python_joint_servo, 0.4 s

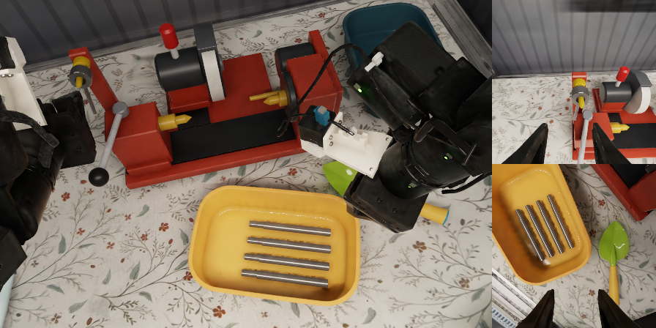R joints 29 74 68 -67 -4 -15, 225 -163 176, 20 20 -96, 71 -71 0, 46. L joints -26 74 55 -3 -21 -9, 399 178 261, 93 -5 -36, -5 -100 1, 47. Camera 61 -12 625, 48 -4 -88, -22 -97 -8
right.servo_j([0.501, 1.295, 1.188, -1.178, -0.062, -0.253])
right.gripper.move(0.046)
left.servo_j([-0.451, 1.294, 0.958, -0.053, -0.373, -0.156])
left.gripper.move(0.047)

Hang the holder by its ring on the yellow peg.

left.servo_j([-0.459, 1.179, 0.885, -0.144, -0.387, -0.168])
left.gripper.move(0.048)
